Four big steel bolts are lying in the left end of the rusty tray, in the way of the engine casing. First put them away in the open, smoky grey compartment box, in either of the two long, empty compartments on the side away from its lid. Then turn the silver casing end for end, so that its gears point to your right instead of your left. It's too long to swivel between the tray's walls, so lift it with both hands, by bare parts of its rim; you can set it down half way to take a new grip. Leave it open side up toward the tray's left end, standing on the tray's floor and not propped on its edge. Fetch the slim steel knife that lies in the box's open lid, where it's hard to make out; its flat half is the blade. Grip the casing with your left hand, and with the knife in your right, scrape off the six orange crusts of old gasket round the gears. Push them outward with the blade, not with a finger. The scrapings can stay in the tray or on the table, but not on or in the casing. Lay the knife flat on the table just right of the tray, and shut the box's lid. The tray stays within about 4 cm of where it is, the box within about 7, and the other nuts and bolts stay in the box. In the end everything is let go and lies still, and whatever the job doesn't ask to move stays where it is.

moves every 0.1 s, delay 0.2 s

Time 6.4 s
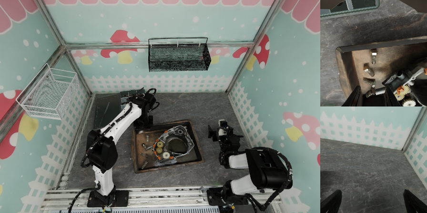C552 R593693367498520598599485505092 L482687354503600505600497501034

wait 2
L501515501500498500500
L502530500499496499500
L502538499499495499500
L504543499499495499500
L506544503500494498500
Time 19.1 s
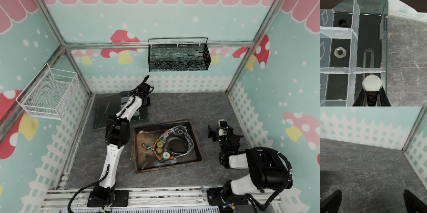C552 R593693367498520598599485505092 L473707416494587549598497518015

L496531498495499503490
L497527498496499503490
L497526498496499503490
L497526498495499503490
L496526498495499503490
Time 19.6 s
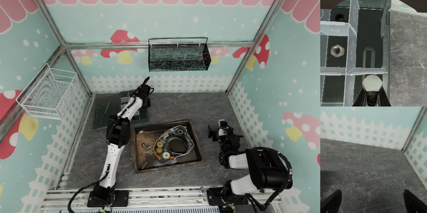C552 R593693367498520598599485505092 L473710416494588547598498518015

L496523498496499503490
L498512499498499502490
hold
L499498500
L499498500
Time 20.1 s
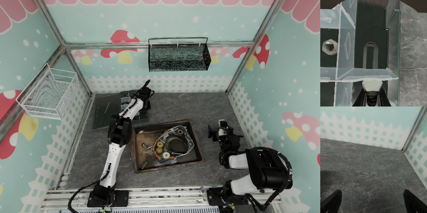C552 R593693367498520598599485505092 L472717415491590543598501519014

L500498500
L500498500
L501498500
hold
hold
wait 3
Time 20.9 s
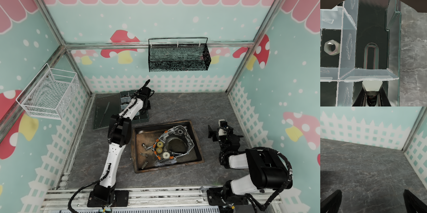C552 R593693367498520598599485505092 L471717416491590543598501519015

L500499500500500500515
L500500500500500500515
L500500500500500500513
hold
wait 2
L501478501504500498500
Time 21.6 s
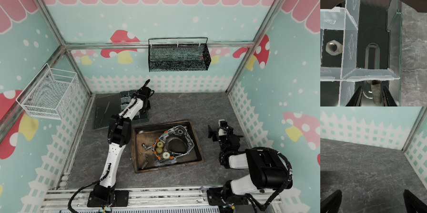C552 R593693367498520598599485505092 L471717416490589544598501520027

L502456503508500497500
L503441492510497495500
L504426481512494493500
L505435469509490492500
L508453464506488492500
L509476460501486493500
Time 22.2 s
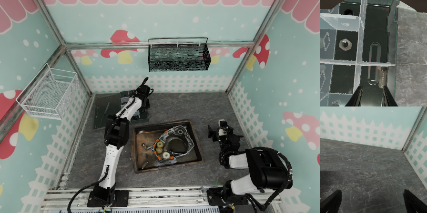C552 R593693367498520598599485505092 L471706412491588547597497523028

L506493455497485494500
L503496453496485494500
L501492450496484494500
L501487450497484494500
L501486450497484494500
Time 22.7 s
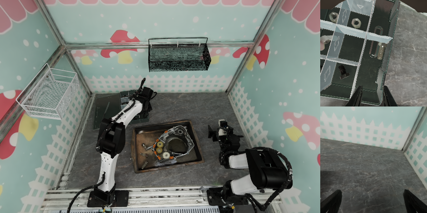C552 R593693367498520598599485505092 L475699394491589544591490540028

L500490449496484495500
L499493447495484495500
L498496446495483495500
L498496445494483495500
L498496446494483495500
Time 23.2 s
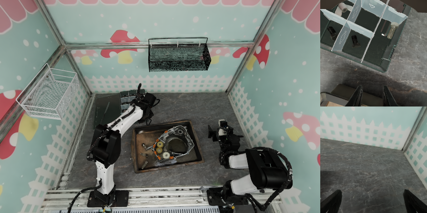C552 R593693367498520598599485505092 L478696377490592539582485556028

L498496446494484496500
L497498444493484496500
L497499442493484496500
L497500444492484496500
L496501449492485496500
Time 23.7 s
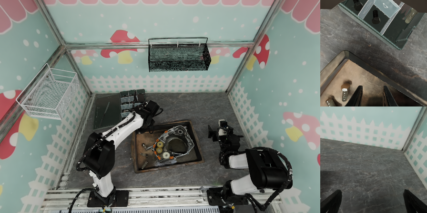C552 R593693367498520598599485505092 L480695361490594533571483569028

L496502457493487496500
L495508463493489497500
L495512468493490497500
L496514472493492498500
L496512475493493498500
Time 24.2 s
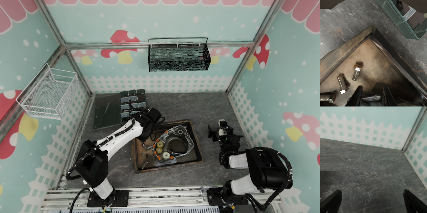C552 R593693367498520598599485505092 L481694348491595528558482580028

L498509478494494498500
L498508480495495498500
L497508480495496498500
L497508480495496498500
L497507481496497498500
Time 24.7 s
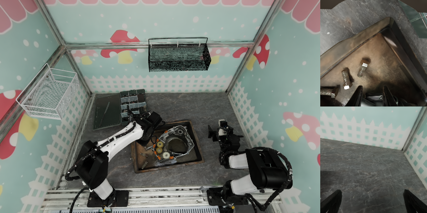C552 R593693367498520598599485505092 L481698343491597524550484585028

L498505484496498498500
L498504486497499499500
L498503488497500500500
L497503488497500500500
L496503488497501500500
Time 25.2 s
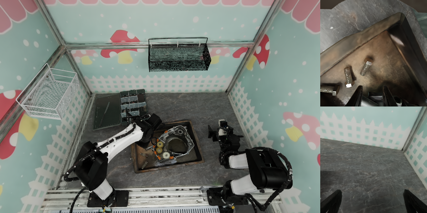C552 R593693367498520598599485505092 L481699341492597522547484587028

L496503488497501500500
L497502490497501500500
L498501494
L498501496
L498501497
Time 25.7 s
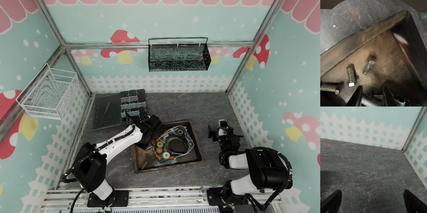C552 R593693367498520598599485505092 L481700339493597521547484587028

L498501498
L498500499
hold
hold
hold
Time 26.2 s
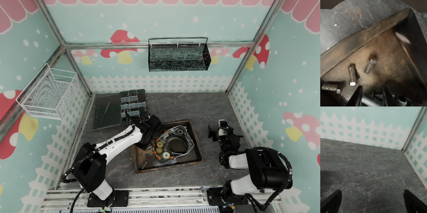C552 R593693367498520598599485505092 L481700338493598520547485587028

hold
L499515502500499501508
L498527503500499501508
L499535505500498501505
L502534508
L504526510
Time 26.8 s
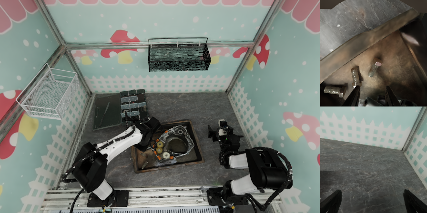C552 R593693367498520598599485505092 L480704336491598518547488587036

L504523510
L503520510
L502521508
L501520506
L501518506
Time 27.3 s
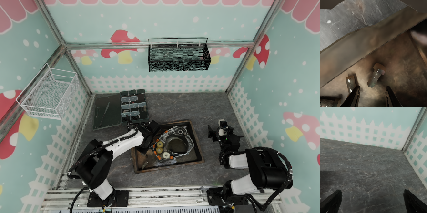C552 R593693367498520598599485505092 L480712337492598519547487587036

L501517506
L501517506
L500517505
L500515505
L500512505
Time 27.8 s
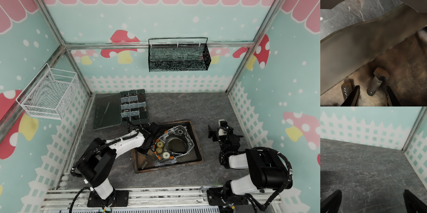C552 R593693367498520598599485505092 L480716338492598519547487587036

L500510504
L500509504
L499508503
L499508503
L499507503
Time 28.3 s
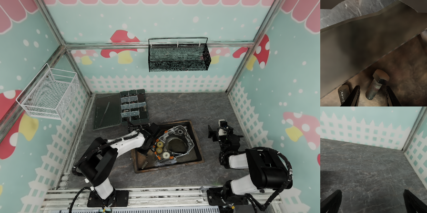C552 R593693367498520598599485505092 L481718338492598520547486587036

L499504502
L500502502
hold
hold
hold
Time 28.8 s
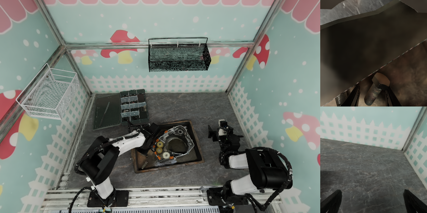C552 R593693367498520598599485505092 L480719339492598519546487588036

hold
L500501500500499500463
L500501500500499500463
L500500497499501500479
L503500495498503500482
L503500495498503500482
L503500495498503500482
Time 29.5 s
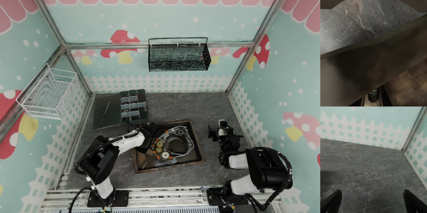C552 R593693367498520598599485505092 L479719340490597520543486589019

L503500495498503499490
L503500495498503499490
L503500495498503500490
L503500495498503500490
L503500495498503500490
L504500495498503499490
L504500495498503499490
L503500495498503499490
L503500495498503500490
L503500495498503500490
L503500495498503500490
L504500495498503499490
L504500495498503499490
L501500497497503499514
L499500499496503499509
L498499501495503498508
L499499503495503498500
L498498504496503498500
L497498505498503499500
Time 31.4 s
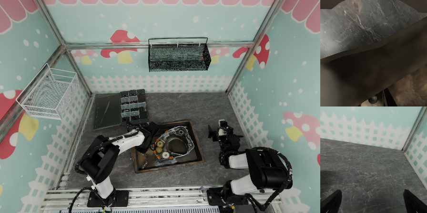C552 R593693367498520598599485505092 L478719341492598518543487589027

L496498503
L496498503
L496498503
L496498503
L496498503
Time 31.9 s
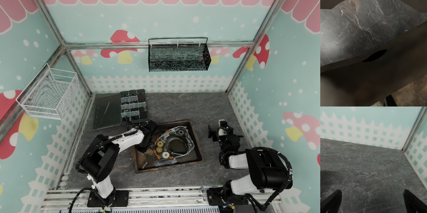C552 R593693367498520598599485505092 L478719341493598516545489589027

L496498503
L496498503
L497498502
L497498501
L497498501
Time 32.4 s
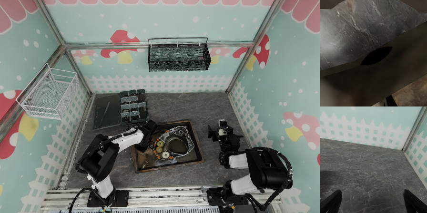C552 R593693367498520598599485505092 L478719341494599516545488588027

L497498501
L497498501
L497498501
L498499500
L498499500
L498499500
L498499500
L498499499
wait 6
L499499499500500501473
L499499499500500501473
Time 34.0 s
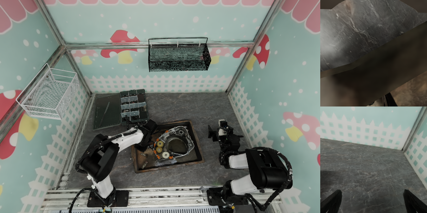C552 R593693367498520598599485505092 L478719342494598517546488588027

L504500500500500498485
L504500500500500498485
L504500500500500498485
L504500500
L504500500
L504500500
L504500500
L504500500
L504500500
L504500500
L503500500
L503500500
L503500500
L503500500
L503500500
L503500500
L502500500
L502500500
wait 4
L501486499
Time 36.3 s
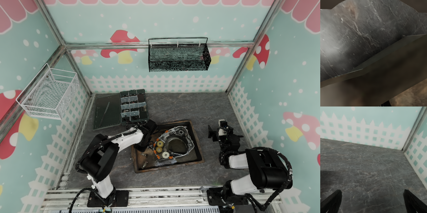C552 R593693367498520598599485505092 L477719342492598516545489588015

L501472499
L501448501
L500429502
L497430507502508503490
L492440510501515506490
L488466519500521509490
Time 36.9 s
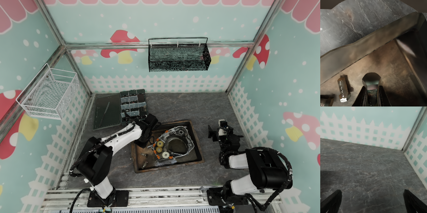C552 R593693367498520598599485505092 L480701345497598520545483588015

L487484529500524510490
L489497529500521510490
L493504534501522509490
L495503538502522508490
L496500543504521507490
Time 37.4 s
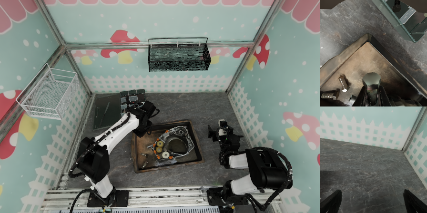C552 R593693367498520598599485505092 L478692353497598522563485577015

L497499547504522506490
L499499548505523506490
L500499547505522505490
L500500547505523505490
L500500549505523505490
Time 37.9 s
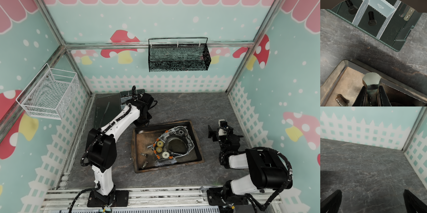C552 R593693367498520598599485505092 L477692369497597524579488560015

L500500547505522505490
L499502547505524506490
L499505546505526507490
L499505534504521506490
L498518526499516506490
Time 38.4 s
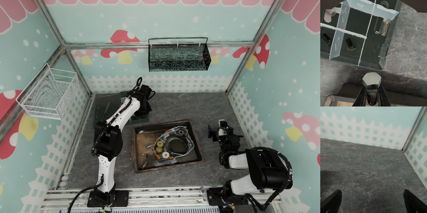C552 R593693367498520598599485505092 L477692386501596529592488538015

L498529520495511506490
L499533521494508505490
L497538512493506505490
L495534503493504505490
L495527500494503504490
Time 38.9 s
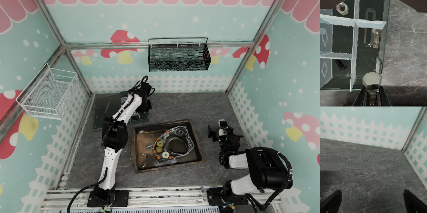C552 R593693367498520598599485505092 L477701396501597526597493523015

L497520502497502503490
L497518503498501503490
L497516503498501503490
L496517503498501503490
L496517503498501503490
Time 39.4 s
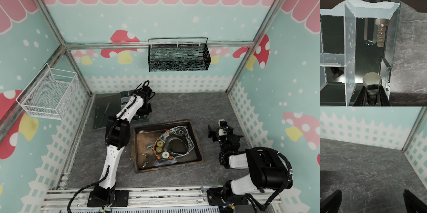C552 R593693367498520598599485505092 L477710395499598518598497522015

L496515503498501503490
L496514504499501503490
L497513504499501503490
L497512504
L497509504
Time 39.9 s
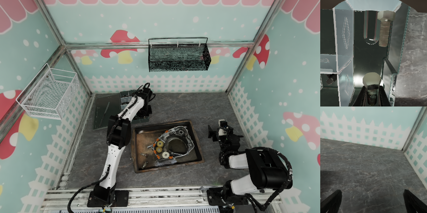C552 R593694367498520598599485505092 L476714394498599515598499522015

L497506504
L497505504
L497505505
L497505504
L497505504
L497503505
L497501504
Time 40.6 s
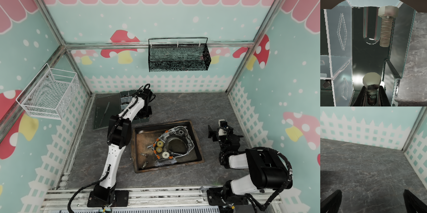C552 R593694367498520598599485505092 L476716394498599513598499521014

L498499504
L498498503
L499498502
hold
hold
